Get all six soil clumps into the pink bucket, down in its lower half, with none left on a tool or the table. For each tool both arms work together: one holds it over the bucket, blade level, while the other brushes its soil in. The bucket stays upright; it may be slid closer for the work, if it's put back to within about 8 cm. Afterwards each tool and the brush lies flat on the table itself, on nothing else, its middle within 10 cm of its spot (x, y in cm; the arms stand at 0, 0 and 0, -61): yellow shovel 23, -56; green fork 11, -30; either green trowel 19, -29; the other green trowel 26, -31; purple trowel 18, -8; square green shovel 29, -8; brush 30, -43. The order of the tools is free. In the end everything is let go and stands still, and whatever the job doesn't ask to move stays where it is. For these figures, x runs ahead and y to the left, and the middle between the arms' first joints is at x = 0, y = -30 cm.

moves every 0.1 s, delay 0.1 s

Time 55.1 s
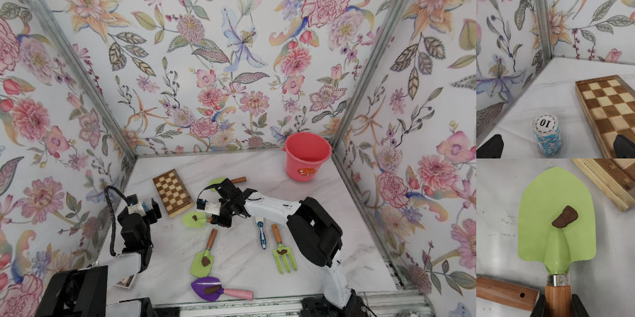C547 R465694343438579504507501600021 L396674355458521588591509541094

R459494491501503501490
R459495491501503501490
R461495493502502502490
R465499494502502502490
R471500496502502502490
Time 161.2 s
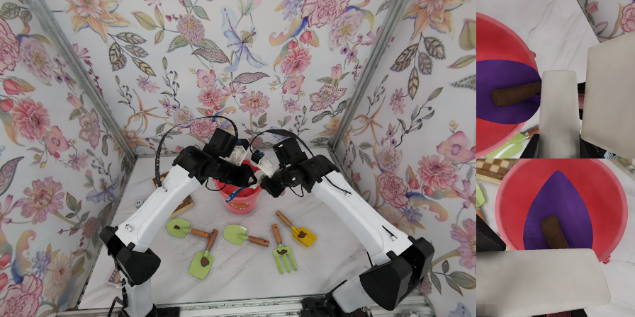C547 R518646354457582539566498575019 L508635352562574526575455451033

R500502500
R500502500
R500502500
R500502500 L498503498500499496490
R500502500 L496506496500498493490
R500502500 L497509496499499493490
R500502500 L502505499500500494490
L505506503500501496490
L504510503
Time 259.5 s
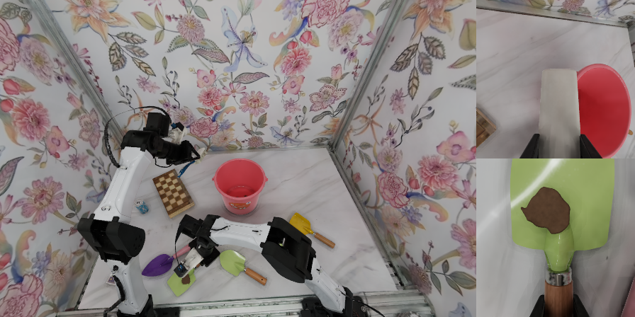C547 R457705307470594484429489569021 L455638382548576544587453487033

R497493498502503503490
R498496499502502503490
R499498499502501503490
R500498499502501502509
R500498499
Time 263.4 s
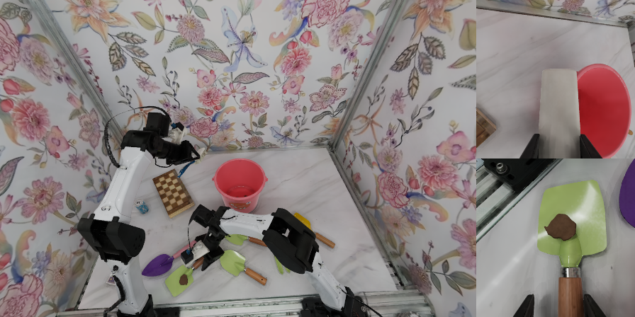C547 R458701303454575452432505573042 L455638382548576544587453487033

R489498506499499508500
R490499507500499507500
R491498507500499506500
R492497506501499505500
R493495504501500504500
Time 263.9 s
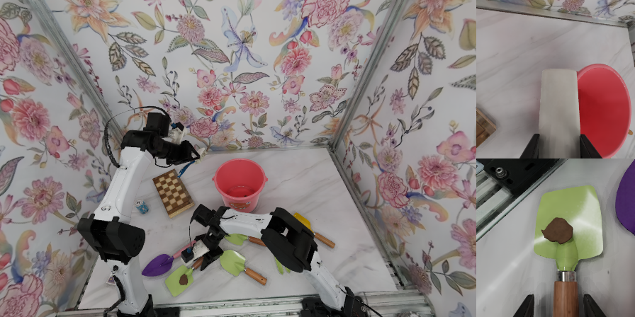C547 R457702304452572450431504573042 L455638382548576544587453487033

R495495502
R497496501
R499497500
R500498500
hold
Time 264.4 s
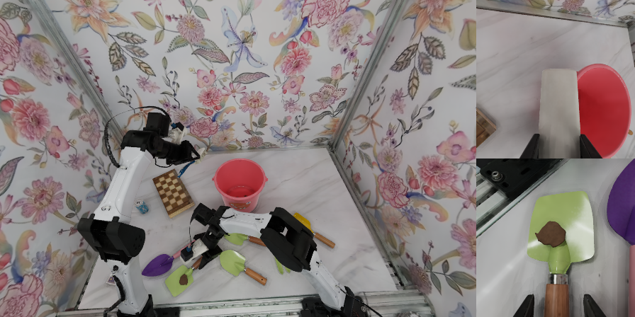C547 R455701305449570450431502572042 L455638382548576544587453487033

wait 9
R501502500500501500494
R502505500500502500494
R503508500500502500495
R502508499
R500507500
R498506500
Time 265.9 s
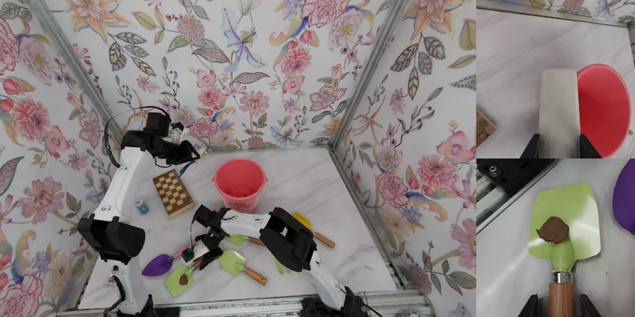C547 R456704304449570450432503574036 L455638382548576544587453487033

R500505500501501500492
R501505499501501499492
R502505499500501499495
R502504500
R502503501
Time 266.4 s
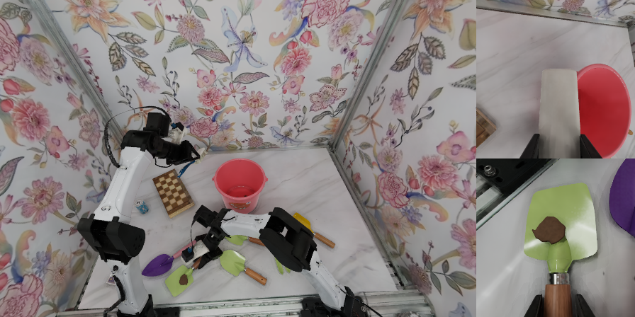C547 R455704305448570451433502574028 L455638382548576544587453487033

R502503500
R502503500501500499493
R501502500501500499493
hold
hold
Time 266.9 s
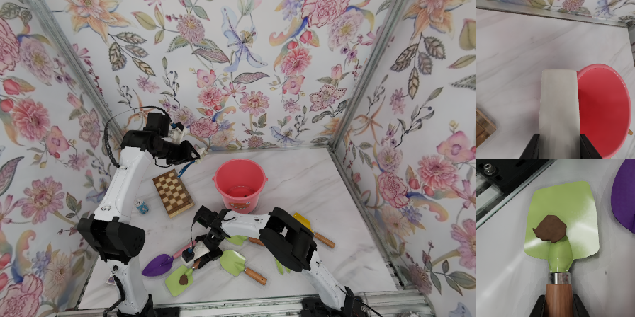C547 R455705304448570451433502574022 L455638382548576544587453487033

hold
hold
R501501501501500499479
R501501501501500499479
R501501502501500500480
R500500502501500500480
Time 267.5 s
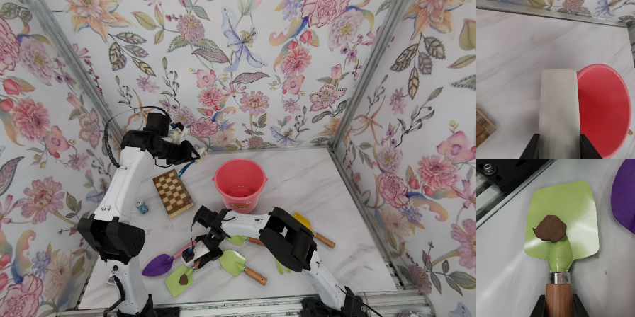C547 R455705305448570451433502574021 L455638382548576544587453487033

R500500502501500500480
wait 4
R500495501
R499489501
R501474501501501500490
R503460502500503500490
R511442507498508500490
R517428511497513501490
R526423517495519501490
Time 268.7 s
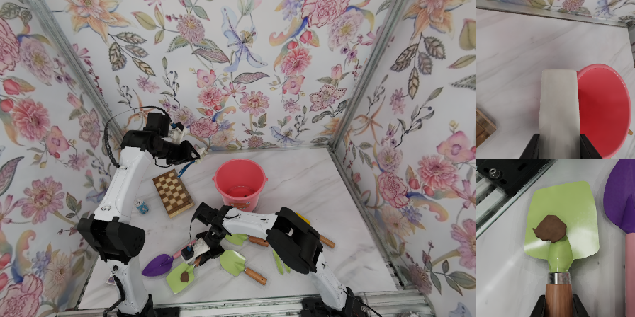C547 R458697306449574456436501577021 L455638382548576544587453487033

R534426521493524500490
R540437520491526498490
R542447518488526496490
R542454518487526496490
R541455518487526496490
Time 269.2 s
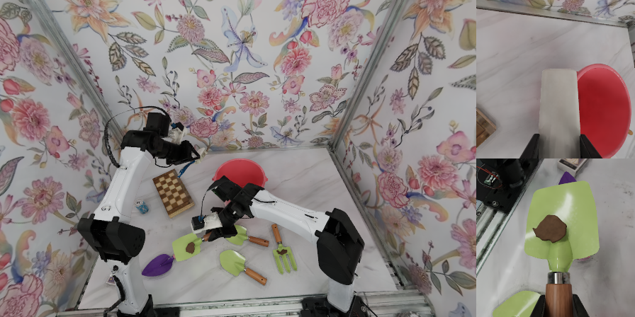C547 R471669318437574474463501593021 L455638382548576544587453487033

R541455520488526498490 L506500497500501500490
R539452522490526499490 L512499493500503500490
R538453524491526501490 L525498484501506500490
R538456525491525502490 L537496476502509500490
R539464525491525502490 L545493470503511499490
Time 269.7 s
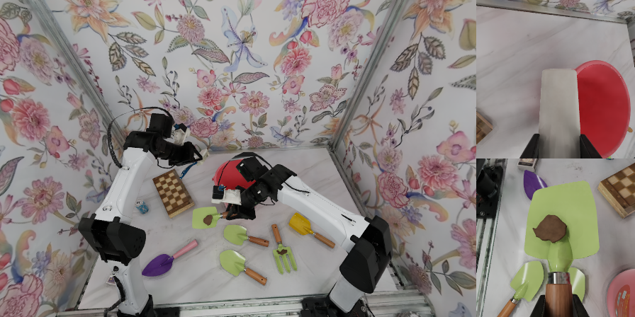C547 R488653330435576491498509600021 L459639380549576542587453484033

R539469525491525502490 L547490470504511499490
R539476526491525503490 L545491472504510499490
R538480527492525504490 L544493473503510499490
R537488529493525505490 L544496473503509499490
R536494530494525505490 L544496473502509499490
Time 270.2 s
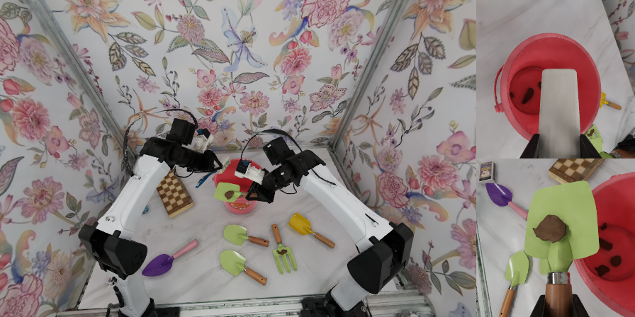C547 R505646344437577508533517593021 L480637368557575535582454466033

R531501528495522506490 L544497473502509499490
R527508526496519506490 L544496474503509498490
R516508520497514506490 L540498476502508498490
R508504516499509506490 L535501479502507498490
R499497511502505506490 L522504488501503499490
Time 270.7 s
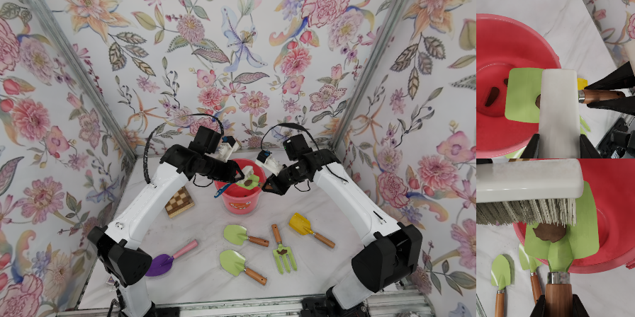C547 R519651354442579519557522579021 L499637356563573527575454452033

R495494507502502506490 L511509495
R495493505502501506490 L502506501
R495492504502500506490 L500501502
R495492504502499506490 L500495502502498498490
R495492503502499506490 L500494501
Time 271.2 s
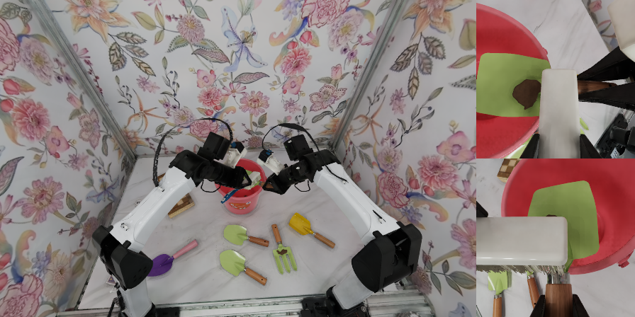C547 R520651356442579522560523577021 L504640354563573525573454450033

R494493502502499505490 L500496500
R494494500501499505490
R495496498500499504490
R496497498 L500503500
R498499499 L500503500
